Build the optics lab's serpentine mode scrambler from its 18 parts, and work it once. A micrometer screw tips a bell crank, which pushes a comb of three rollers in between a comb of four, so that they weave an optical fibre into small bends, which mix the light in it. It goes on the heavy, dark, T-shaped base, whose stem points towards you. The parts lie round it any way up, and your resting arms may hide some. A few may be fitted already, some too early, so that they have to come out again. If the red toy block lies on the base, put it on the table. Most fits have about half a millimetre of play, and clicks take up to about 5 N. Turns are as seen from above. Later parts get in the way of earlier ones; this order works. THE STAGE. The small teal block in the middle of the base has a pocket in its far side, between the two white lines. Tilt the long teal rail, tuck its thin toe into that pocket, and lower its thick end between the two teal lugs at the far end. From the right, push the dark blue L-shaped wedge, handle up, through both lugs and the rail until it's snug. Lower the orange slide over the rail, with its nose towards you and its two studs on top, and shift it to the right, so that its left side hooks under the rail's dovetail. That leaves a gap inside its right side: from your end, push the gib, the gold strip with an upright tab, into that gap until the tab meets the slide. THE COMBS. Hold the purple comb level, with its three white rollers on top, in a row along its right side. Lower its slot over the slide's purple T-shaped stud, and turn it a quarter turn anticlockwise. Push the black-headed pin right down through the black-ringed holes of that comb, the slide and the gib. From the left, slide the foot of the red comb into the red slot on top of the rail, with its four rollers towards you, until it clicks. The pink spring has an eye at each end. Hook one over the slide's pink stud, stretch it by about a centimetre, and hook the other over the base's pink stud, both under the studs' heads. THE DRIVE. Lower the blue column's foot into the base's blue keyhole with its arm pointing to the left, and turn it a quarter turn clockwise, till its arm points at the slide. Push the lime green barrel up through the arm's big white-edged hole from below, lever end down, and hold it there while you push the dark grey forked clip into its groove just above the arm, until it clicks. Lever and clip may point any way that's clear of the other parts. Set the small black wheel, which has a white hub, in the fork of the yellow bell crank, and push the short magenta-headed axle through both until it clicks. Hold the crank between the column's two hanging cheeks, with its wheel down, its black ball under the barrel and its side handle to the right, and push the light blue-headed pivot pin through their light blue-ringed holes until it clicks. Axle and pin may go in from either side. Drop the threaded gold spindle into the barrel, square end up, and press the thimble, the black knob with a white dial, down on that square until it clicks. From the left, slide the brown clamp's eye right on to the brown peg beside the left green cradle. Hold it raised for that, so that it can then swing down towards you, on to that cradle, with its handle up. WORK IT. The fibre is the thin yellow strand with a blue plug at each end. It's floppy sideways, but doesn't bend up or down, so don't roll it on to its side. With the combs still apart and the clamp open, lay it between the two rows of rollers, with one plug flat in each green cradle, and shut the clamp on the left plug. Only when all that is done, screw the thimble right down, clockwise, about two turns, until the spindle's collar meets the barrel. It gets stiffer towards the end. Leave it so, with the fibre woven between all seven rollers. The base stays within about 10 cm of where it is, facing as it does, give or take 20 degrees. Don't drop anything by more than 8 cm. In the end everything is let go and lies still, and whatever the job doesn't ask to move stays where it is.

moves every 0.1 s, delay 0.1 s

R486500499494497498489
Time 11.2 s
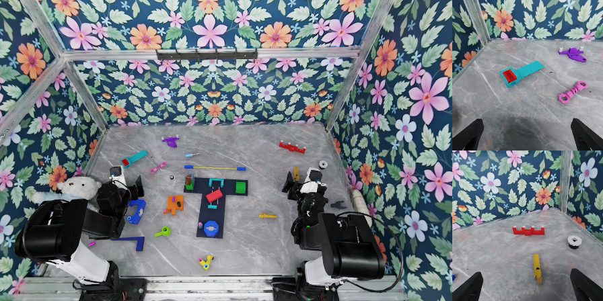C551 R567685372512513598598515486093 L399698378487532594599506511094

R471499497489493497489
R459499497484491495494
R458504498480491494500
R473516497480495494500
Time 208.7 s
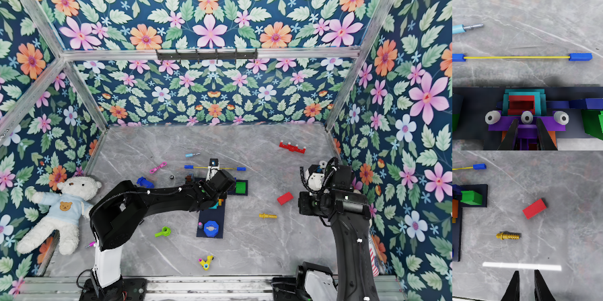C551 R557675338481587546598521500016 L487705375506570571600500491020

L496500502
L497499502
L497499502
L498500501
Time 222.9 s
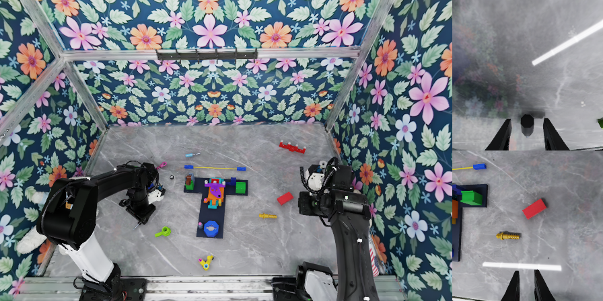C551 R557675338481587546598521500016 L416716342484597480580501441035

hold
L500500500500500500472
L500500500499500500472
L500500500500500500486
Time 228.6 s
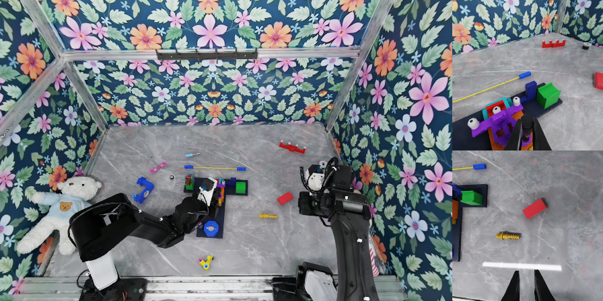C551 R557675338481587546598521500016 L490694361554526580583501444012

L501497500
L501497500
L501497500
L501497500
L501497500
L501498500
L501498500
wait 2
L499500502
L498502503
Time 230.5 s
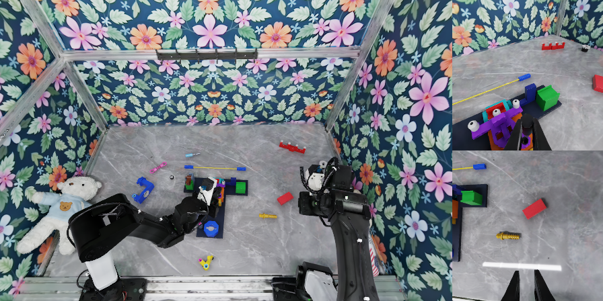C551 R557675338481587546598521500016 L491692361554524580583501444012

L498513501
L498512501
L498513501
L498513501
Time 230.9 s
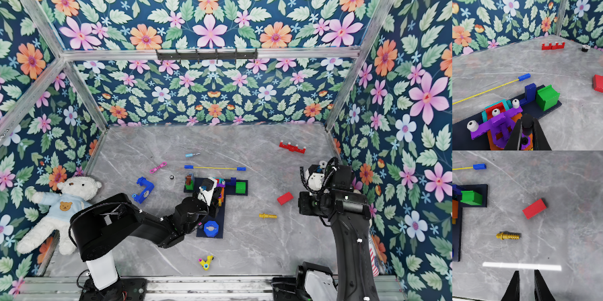C551 R557675338481587546598521500016 L491693361554524580583501444012

L498513501
L498513501
L498513501
L498513501
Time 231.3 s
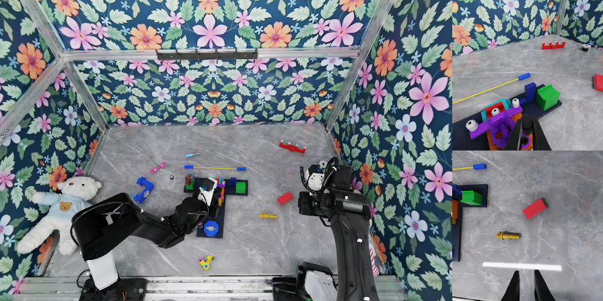C551 R557675338481587546598521500016 L491694361554524580583501444012

L497512501
L497511500
L497511500
L497511500
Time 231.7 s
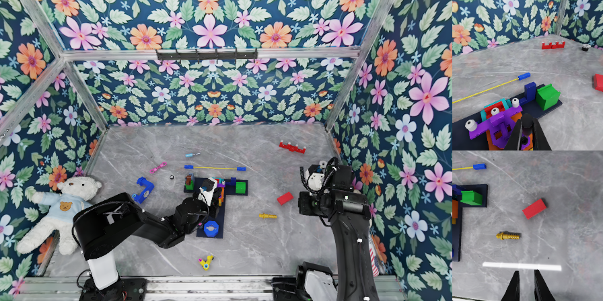C551 R557675338481587546598521500016 L491694362554524580583501444012

L497513500
L497512500
L498511499
L499508498
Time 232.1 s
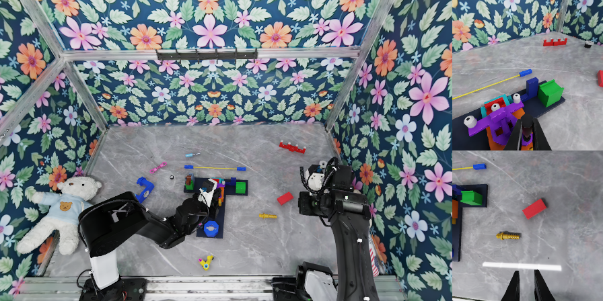C551 R557675338481587546598521500016 L490697362554525580583501444012

L499506498
L499504499
L499502499
L499503499
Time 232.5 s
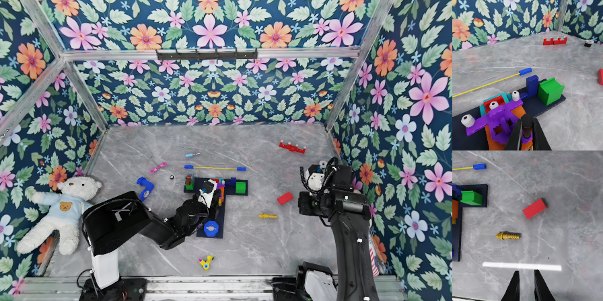C551 R557675338481587546598521500016 L490698362554525580583501444012

L499503499
L500503499
hold
hold
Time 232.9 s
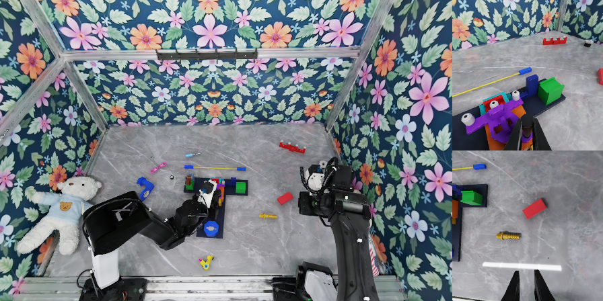C551 R557675338481587546598521500016 L490698362554525580583501444012

L501505498499500502490
L502508496
L501510497
L501511497
L500513498498499503490
L500514497498500504490
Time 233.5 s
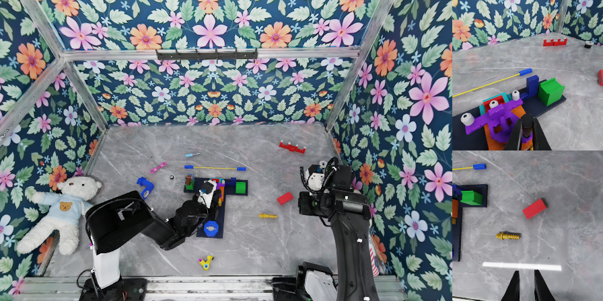C551 R557675338481587546598521500016 L490699362554523581583500444012

L500516497498500504490
L500518497497500504490
L500519496497500505490
L500517496497500504490
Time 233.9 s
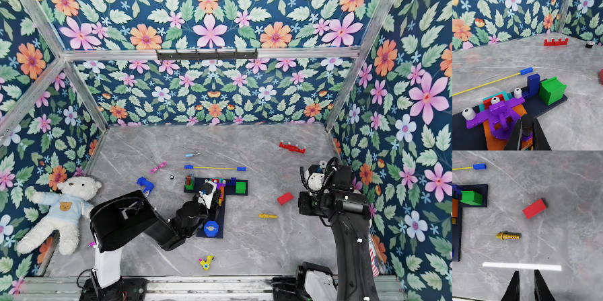C551 R557675338481587546598521500016 L490701362554524581583501445012

L501508497
L502505498499500502490
L501502498
L501502498
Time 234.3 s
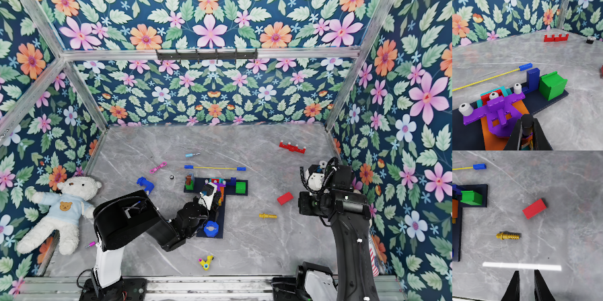C551 R557675338481587546598521500016 L490702362554525581583501444012

L501502498
L501503498
L501502498
L501502498
L501502499
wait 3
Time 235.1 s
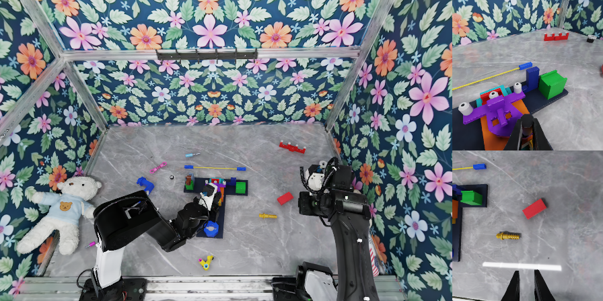C551 R557675338481587546598521500016 L490703361553525581583501445012

L501501500500500500534
L501501500500500500534
L501500500500501500525
L501498501
L501497502
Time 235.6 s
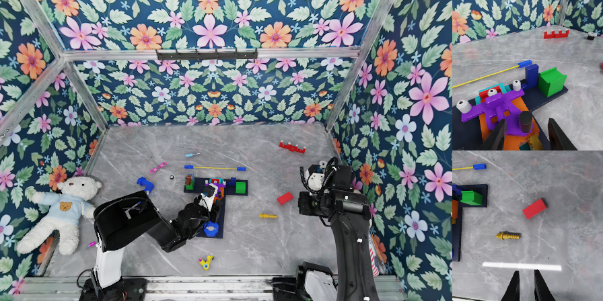C551 R557675338481587546598521500016 L490704361553527580583502444045

L501497501
L501497501
L501497501
L501497501
L501497501
L500495498
L498494496501500498500
L495494493
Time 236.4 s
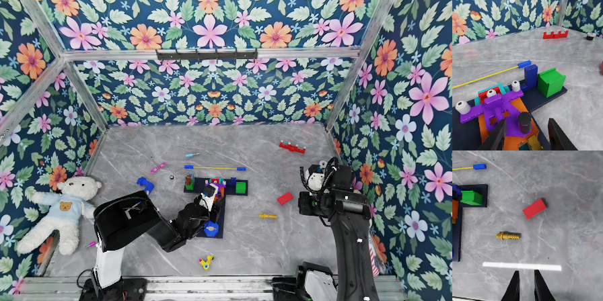C551 R557675338481587546598521500016 L491703361554526580583502444045

L492493492
L489492488
L490487485
L488478482501499498500
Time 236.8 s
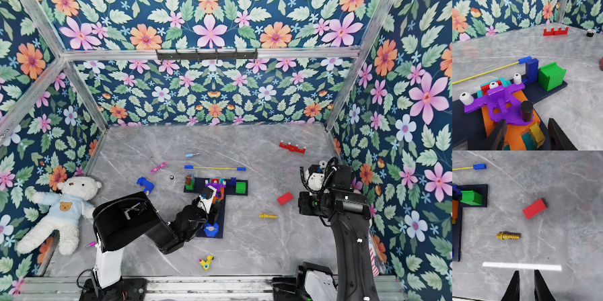C551 R557675338481587546598521500016 L488704358554528579582503443045

L484472482501498500500
L487465505499496508500
L490465528496494516500
L493476541493494522500
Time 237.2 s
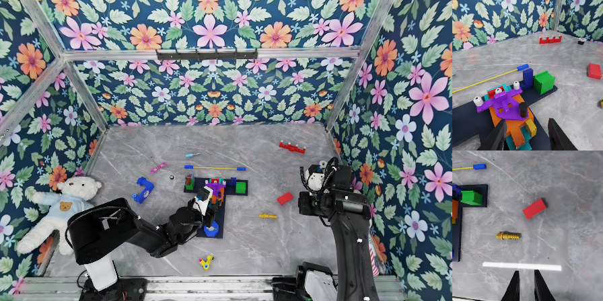C551 R557675338481587546598521500016 L488691357554525580582504443045

L489490542490495526500
L486510529487497528500
L483516525485499528500
L481511527485499526500
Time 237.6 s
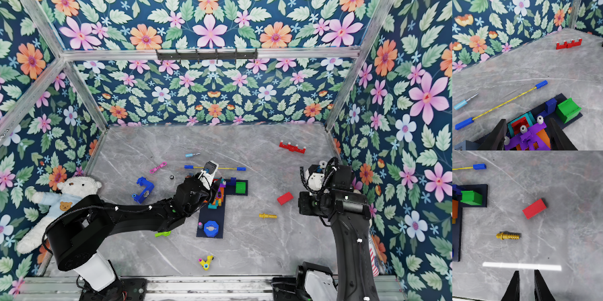C551 R557675338481587546598521500016 L487683372543538582584517448045

L482509525486499523500
L478512526485500523500
L475516524483501524500
L475516521484500521500
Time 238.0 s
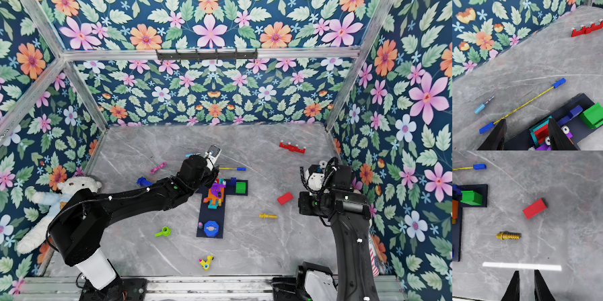C551 R557675338481587546598521500016 L484679384534552579581527448045

L471514521483500520500
L469514519482501520500
L470514517483501518500
L465515515482501518500
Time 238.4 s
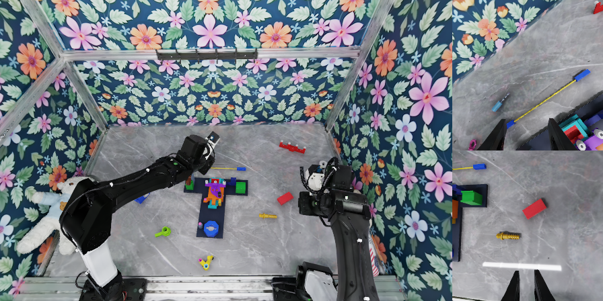C551 R557675338481587546598521500016 L477678396523564573577534446045

L461517512480502518500
L464516510480502516500
L459516507479502515500
L456518502478502514500
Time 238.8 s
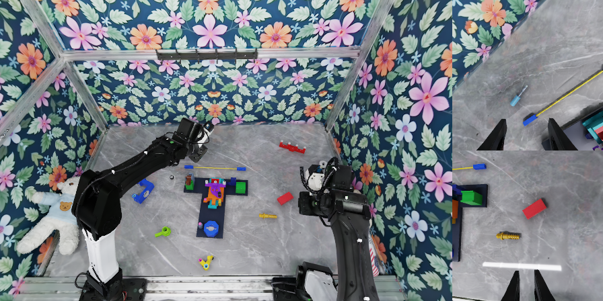C551 R557675338481587546598521500016 L468679404514575564572537441045

L458518499478502513500
L455520496477502512500
L453522493476502511500
L454522490476502510500
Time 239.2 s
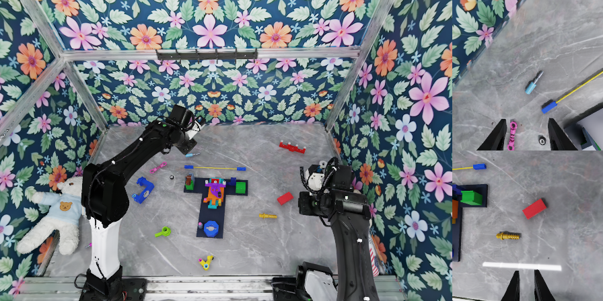C551 R557675338481587546598521500016 L456681410506585552568534435045

L453523485476502508500
L453524481475502507500
L453524478475503506500
L454525476475503504500
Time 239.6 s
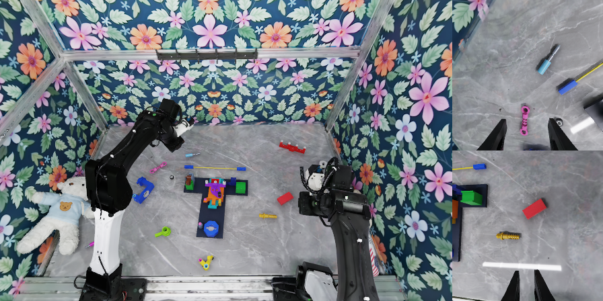C551 R557675338481587546598521500016 L441686412501593537566527430045

L455527472475502503500
L457527470475502502500
L472520473480502501500
L477520473482502500500
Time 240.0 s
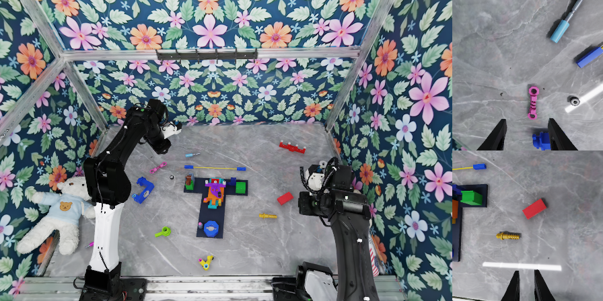C551 R557675338481587546598521500016 L427693409498598520565516426045

L481520473483502499500
L481522475484501499500
L480524475484500499500
L483521477486500499500
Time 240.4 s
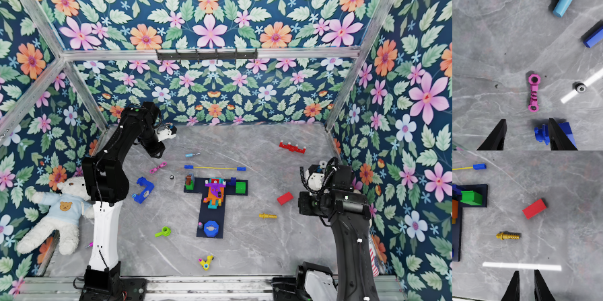C551 R557675338481587546598521500016 L422696407499599512564510424045

L489520478488500499500
L495519480489500499500
L497519482490500499500
L497516485492500499500
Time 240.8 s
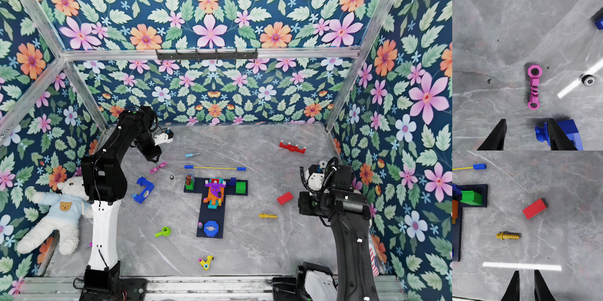C551 R557675338481587546598521500016 L420700404499600507564506423045

L497517486493500499500
L496517486493499499500
L496515487493499499500
L496510488494499499500
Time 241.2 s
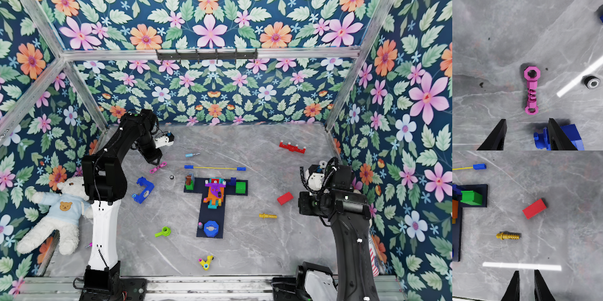C551 R557675338481587546598521500016 L420704404499600505563504423045

L496508488494499499500
L497508486493499500500
L497506486493499500500
L497506486493499500500
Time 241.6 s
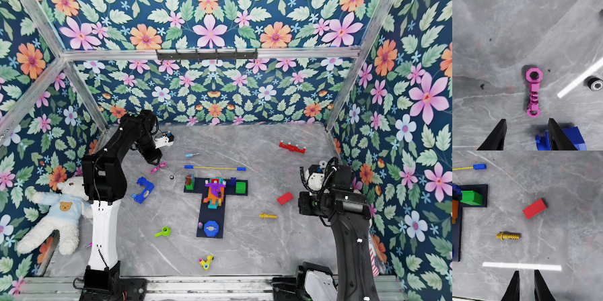C551 R557675338481587546598521500016 L419705404500600506563505423045

L497506486493499500500
L497506487494499500500
L498505489495499500500
L499504492496499500500
L500500496
hold
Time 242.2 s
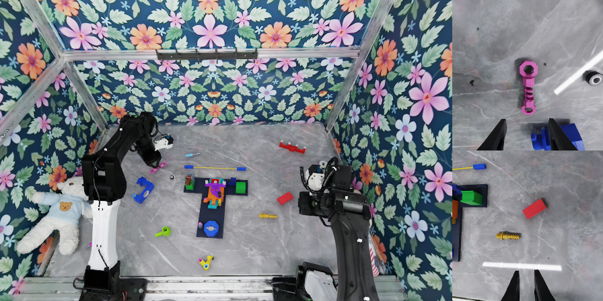C551 R557675338481587546598521500016 L418706401499600501564501423045

hold
hold
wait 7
L501507502500499499491
L501514503500499499491
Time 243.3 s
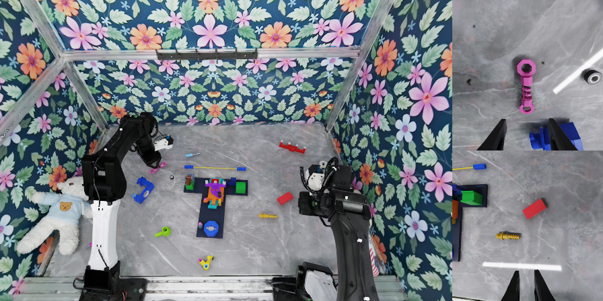C551 R557675338481587546598521500016 L419706401500600500564500423042

L501517503500500499495
L500519502
L500517501
L500515501
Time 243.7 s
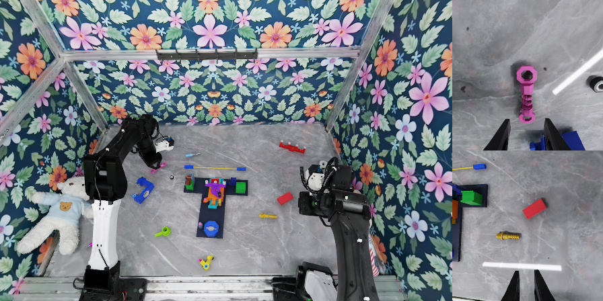C551 R557675338481587546598521500016 L419711401500600500564500423037

L500511501
L500511501
L500512500
L500513499
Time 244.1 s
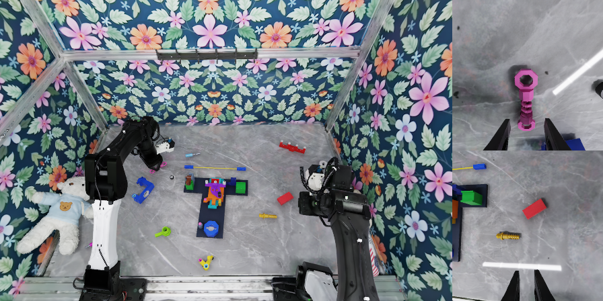C551 R557675338481587546598521500016 L419713401500600500564500423037

L500512500
L500509500
L500507500
L499506499
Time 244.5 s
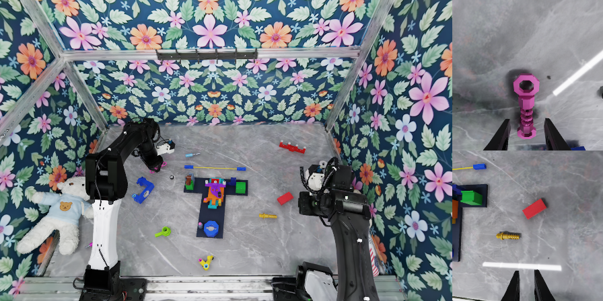C551 R557675338481587546598521500016 L419715401500600500564500423037

L500505499
L500505499
L500505498
L500504499
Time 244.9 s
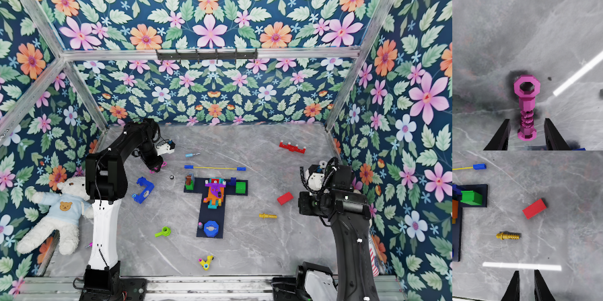C551 R557675338481587546598521500016 L419715401500600500564500423037

L499503499
hold
hold
hold
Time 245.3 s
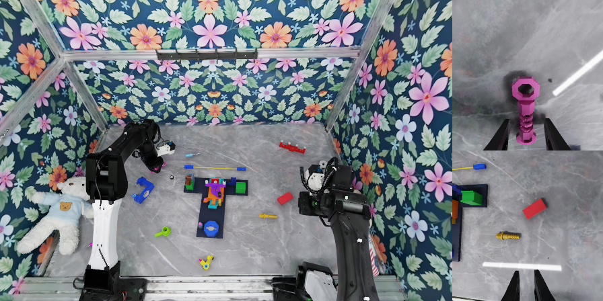C551 R557675338481587546598521500016 L419716401500600500564499423037

hold
L500500500500500500471
L500500500500500500471
L500500500500500500486
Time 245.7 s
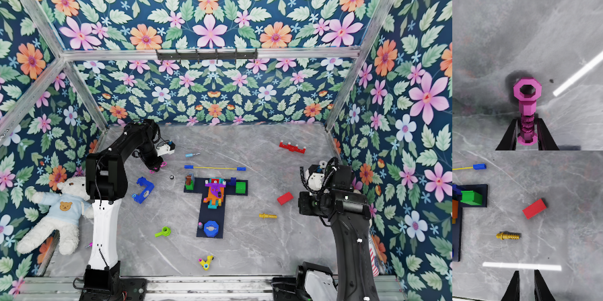C551 R557675338481587546598521500016 L419716401500600500564500423013

L500500500500500500495
L500500500500500500495
L500500500500500500495
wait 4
L502488499
L504476498
L514459490500497500490
